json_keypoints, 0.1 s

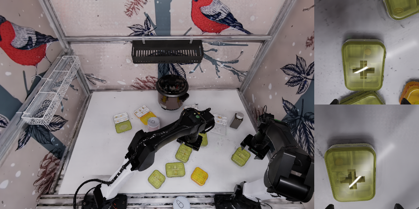R 209 -407 85, -3 -3 -100, -74 -67 4, 59. L 242 -97 103, 3 -1 -100, -46 -89 0, 60. Camera -133 59 872, 65 0 -76, 0 -100 -1
{"right": {"points": [212.5, -404.1, 204.5, 237.9, -380.8, 83.0, 179.7, -434.0, 86.3]}, "left": {"points": [238.1, -95.3, 222.5, 223.1, -132.3, 102.5, 260.0, -61.6, 102.6]}}

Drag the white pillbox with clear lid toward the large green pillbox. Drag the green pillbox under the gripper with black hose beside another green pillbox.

{"right": {"points": [212.4, -404.2, 204.5, 238.3, -380.8, 82.9, 179.2, -434.6, 86.3]}, "left": {"points": [235.8, -99.3, 204.0, 218.0, -130.7, 82.8, 255.6, -60.2, 85.3]}}
